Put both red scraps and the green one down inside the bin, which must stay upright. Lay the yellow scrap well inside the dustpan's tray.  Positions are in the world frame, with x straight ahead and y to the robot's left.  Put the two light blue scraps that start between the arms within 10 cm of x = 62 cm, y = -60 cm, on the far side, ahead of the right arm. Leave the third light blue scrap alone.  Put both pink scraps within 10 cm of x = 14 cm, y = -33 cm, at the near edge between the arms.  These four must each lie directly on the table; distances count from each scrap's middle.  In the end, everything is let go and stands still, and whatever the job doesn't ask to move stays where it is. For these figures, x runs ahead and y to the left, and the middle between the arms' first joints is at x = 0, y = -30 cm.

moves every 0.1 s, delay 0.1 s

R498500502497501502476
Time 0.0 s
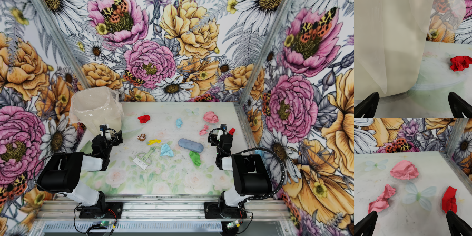C550 R563693385511532594599499488094 L397692386492526596600498509094

R496500504494501504476
R492498509487503507487
R489492514484505510500
R486491516479508513500
R486500512473511514500
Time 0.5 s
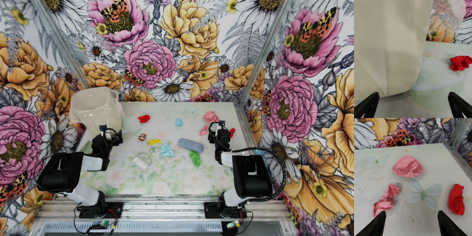C550 R560693390510543590599504487070 L397692386492526596600498509094

R487509507467513514500
R487518503463515514500
R487524499459516513500
R487524496458517513500
R487521494458518511500
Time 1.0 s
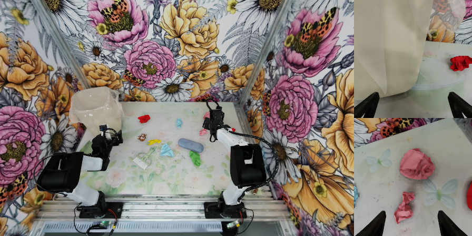C550 R553689401510571570595515472070 L397692386492526596600498509094

R487519491458519510500
R486520486460518508500
R486521482462517507500
R490523476467514505500
R494524475473511503500
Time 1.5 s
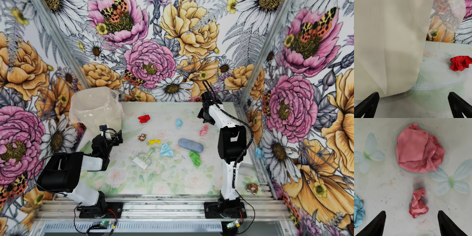C550 R547693409510593536585511449070 L397692386492526596600498509094

R498518473480508502500
R499511477486505501500
R499504482491503501500
R499502488494502500500
R499501491495501500500
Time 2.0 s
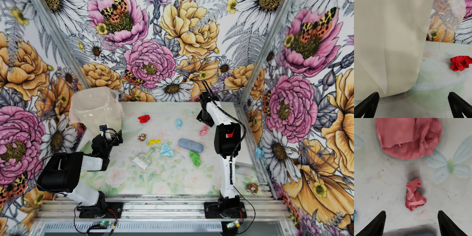C550 R546698404510597520581503442070 L397692386492526596600498509094

R499501492495501500500
R499502493496500500500
R499504494497500500500
R499504495
R499504497
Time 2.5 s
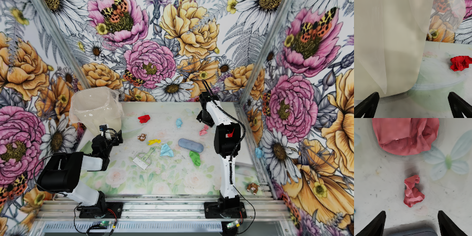C550 R546697403510598517581502441070 L397692386492526596600498509094

R500504498
R501504498
R501504498
R501502499
R500500501
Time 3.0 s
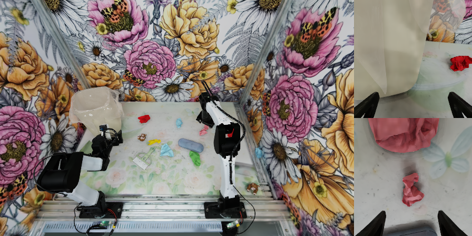C550 R546698402510598515581501441070 L397692386492526596600498509094

R500499502
R500499502
R500499502
R500499502
R500499502
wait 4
R500511500
R499524499
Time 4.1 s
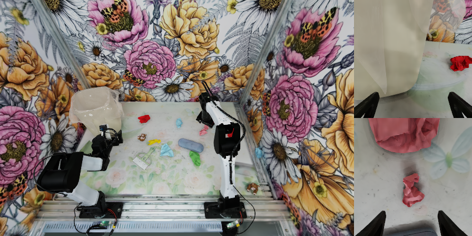C550 R546699402510598516581501441070 L397692386492526596600498509094

R500535499
R499536502
R499529507503500500500
R499525509503500500500
R499520508
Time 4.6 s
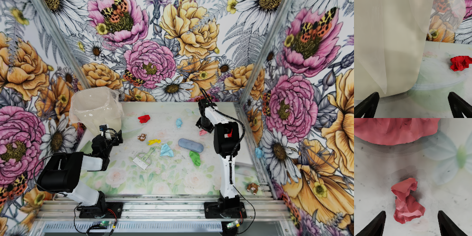C550 R546711400511598514581500441070 L397692386492526596600498509094

R499516505
R500510503
R500506502
R500504501
R500503500
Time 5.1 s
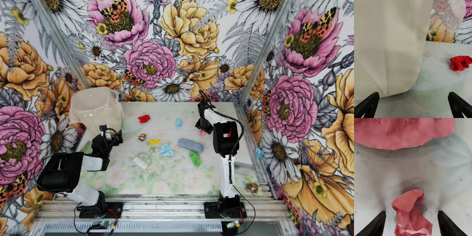C550 R546716402510598516581501441070 L397692386492526596600498509094

R500503499
R500502498
R500501499
hold
hold
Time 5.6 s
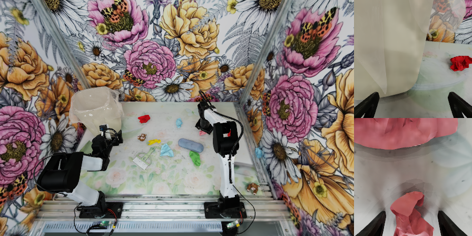C550 R546717402510598515581501441070 L397692386492526596600498509094

hold
R501499500500500500460
R501500500500500500460
R501500500500500500460
R501500500500500500466
R501500500500500500467
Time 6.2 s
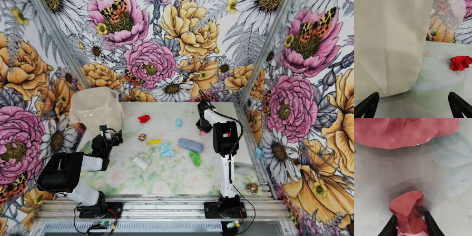C550 R545717402510598515581501441034 L397692386492526596600498509094

R501500500500500500467
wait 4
R499487498
R498474497
R491458482500494500490
R482442471501488501490
R469438451502479501490
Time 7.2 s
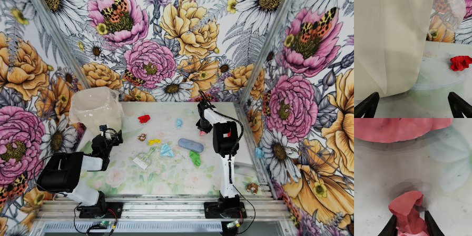C550 R545714399511599513582499442034 L397692386492526596600498509094

R460442436502472502490
R456458427501467502490
R456471425500466502490
R456481427500465502490
R455484429501465503490
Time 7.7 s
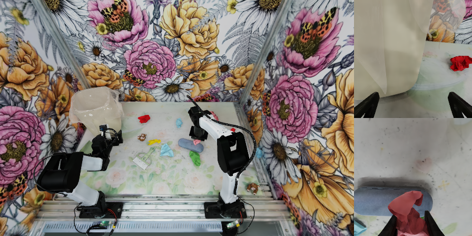C550 R530699372506599514597497476034 L397692386492526596600498509094

R454487431503466504490
R454489431504466505490
R455493433504468505490
R456495437504469505490
R463504449503475505490
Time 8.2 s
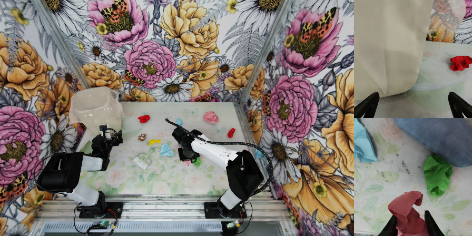C550 R512698342499599515597498523034 L397692386492526596600498509094

R469512459503480505490
R479520476502488505490
R484524488503493505490
R487521498503497506490
R488520502503498506490
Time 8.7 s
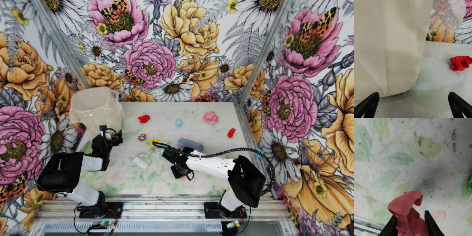C550 R504707327495599514589498545034 L397692386492526596600498509094

R488517504502499505490
R489515504502499505490
R490511504502499504490
R492509502501499504490
R492504502501499503490
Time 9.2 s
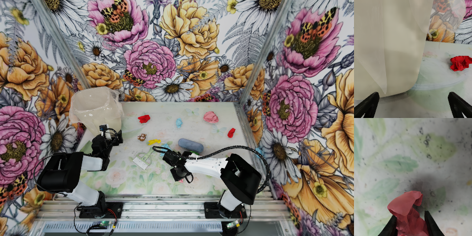C550 R503714327493599516589499545034 L397692386492526596600498509094

R493501501501499503490
R494499501
R495498500
R496499499
R497499499
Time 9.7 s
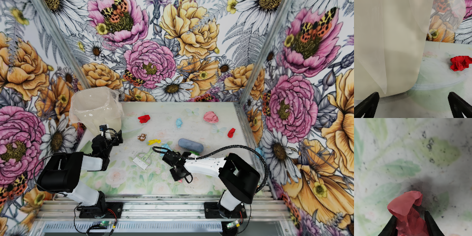C550 R501715328492598516589500545034 L397692386492526596600498509094

R497499499
R498498499
R498498499
R499498500
hold
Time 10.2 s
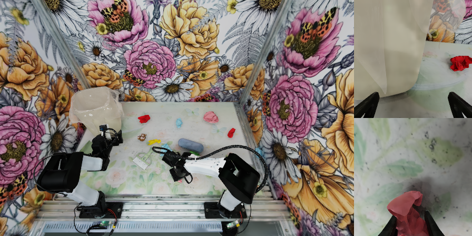C550 R501715328491598516589500546034 L397692386492526596600498509094

hold
hold
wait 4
R499499500500500500537
R500500500500500500537
R500500500500500500531
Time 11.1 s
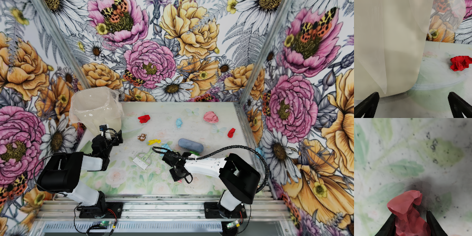C550 R501715327491598516589501546054 L397692386492526596600498509094

hold
hold
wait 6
R501488500
R501476500
R507461508
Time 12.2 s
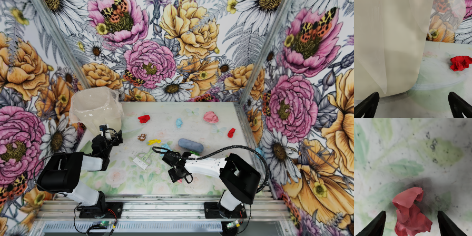C550 R501714327491598516589501546070 L397692386492526596600498509094

R511451517501500500500
R527459536501501499500
R540472548501500498500
R549486557501498497500
R547490560501495498500
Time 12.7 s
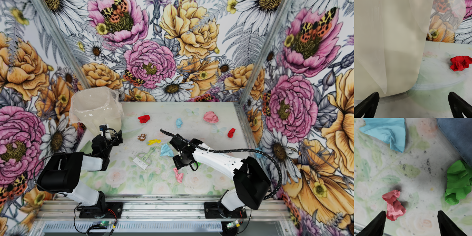C550 R509699341489597521591502541070 L397692386492526596600498509094

R542492563502493499500
R539495566501492500500
R538498567501492500500
R537499568502492501500
R537499567502493501500
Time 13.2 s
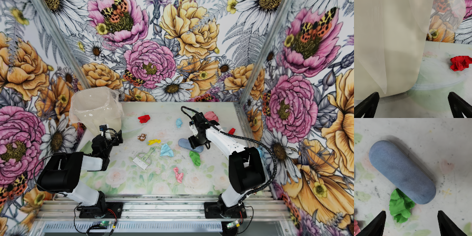C550 R530695369490596525592499540070 L397692386492526596600498509094

R537500567502493502500
R537501568502494502500
R538502567502494502500
R538504565501495502500
R538506564500495503500
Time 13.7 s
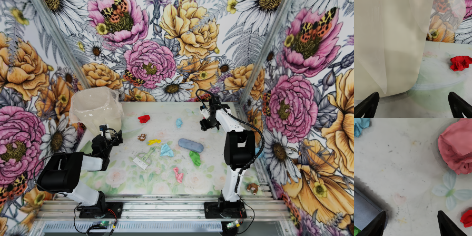C550 R548694399488594531591498541070 L397692386492526596600498509094

R535509558500496503500
R531513552499496503500
R520518533496496503500
R510520520495497503500
R501519502494497503500
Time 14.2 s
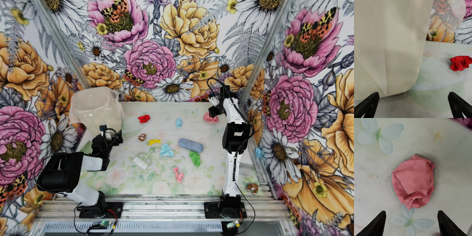C550 R563694424487592537590495543070 L397692386492526596600498509094

R497514496494498503500
R497510495496498503500
R498509498497499503500
R499510499497499502500
R499510499497500502500
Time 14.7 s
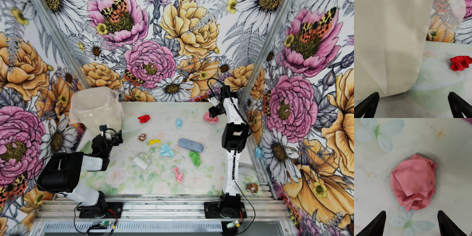C550 R562696424486593534589498545070 L397692386492526596600498509094

R500509499
R500507499
R501503500
hold
hold
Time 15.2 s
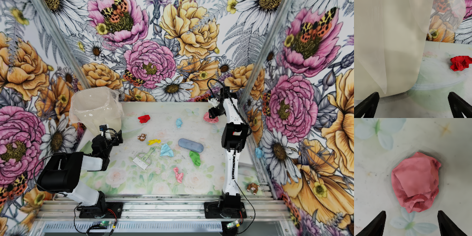C550 R562699424484594531589500545070 L397692386492526596600498509094

hold
hold
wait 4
R499503502503500501524
R500506504505500502524
R499516509507500503513
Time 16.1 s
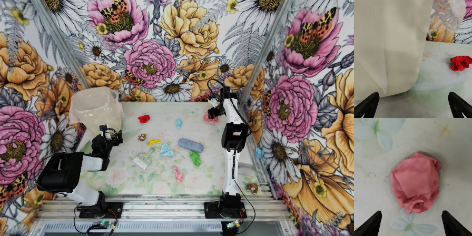C550 R562701424483594531589501545087 L397692386492526596600498509094

R500513517511500504500
R500506523514500503500
R499504522513500501500
R499502518511501500500
R498504514508500500500
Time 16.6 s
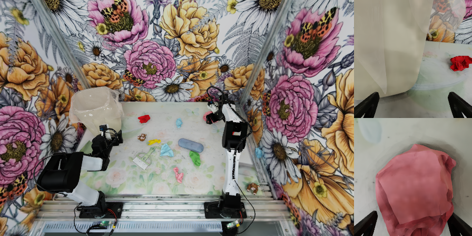C550 R562714426480592533589503545093 L397692386492526596600498509094

R498503511506500500500
R497503509505500500500
R497504505504500500500
R497505502
R497503501
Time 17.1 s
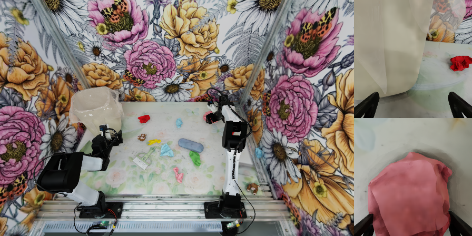C550 R562716428481591538589500545093 L397692386492526596600498509094

R497498503
R497499502
R497499501
R498499501
hold
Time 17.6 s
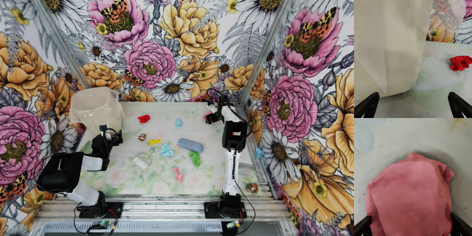C550 R562716429480590539589501545093 L397692386492526596600498509094

R501499498
R501499498
R501499498
R501499498
R501499498
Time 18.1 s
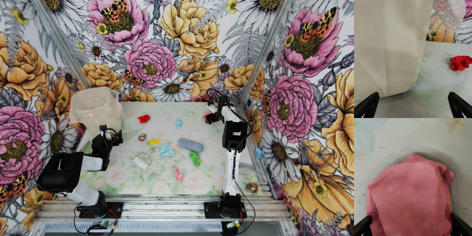C550 R562716429480589540589500545093 L397692386492526596600498509094

R501499498
R501499498
R501499498
R501499498499500500460
R501499498499500500460
R501499499499500500460
R500499499499500500460
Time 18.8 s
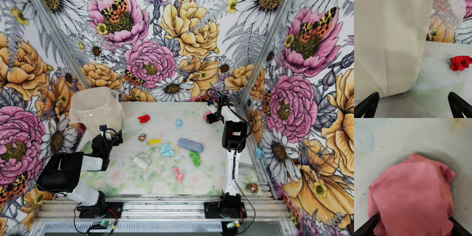C550 R562716429480590539590500545079 L397692386492526596600498509094

R501499499499500500460
hold
hold
hold
R499499503
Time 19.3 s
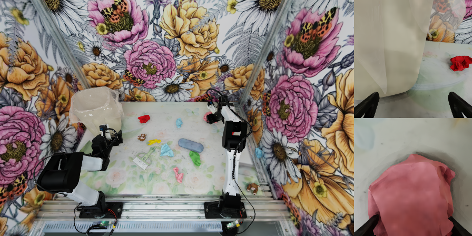C550 R562716428481591538590500544079 L397692386492526596600498509094

R499499504
R499499505
R499499505
R499499505
R499499505
R499499505
R499500505
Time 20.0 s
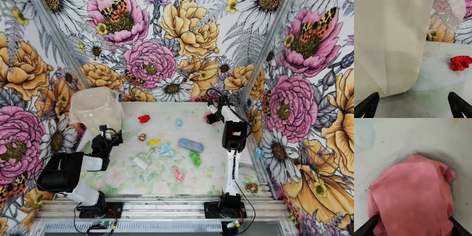C550 R562716428481591537590500544079 L397692386492526596600498509094

R499501503
R499502502
R499503500
R499503499
R498504499
